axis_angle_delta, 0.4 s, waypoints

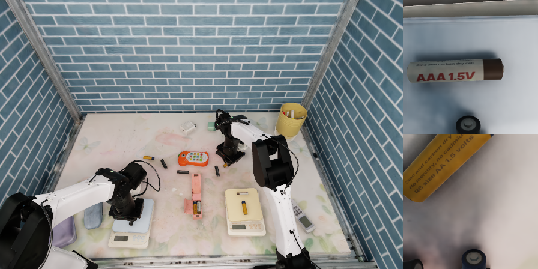R 442 -168 13, 0 1 -100, -79 -61 0, 13. L 193 198 48, -1 -1 -100, -9 -100 1, 18. Camera -143 -31 866, 66 -2 -75, -3 -100 1

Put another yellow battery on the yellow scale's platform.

right position: -0.7 -0.1 4.4; rotation: -0.15 0.16 0.98 3.8; gripper: 0.0
left position: -0.7 0.1 3.7; rotation: 0.32 0.15 0.94 2.3; gripper: 1.8
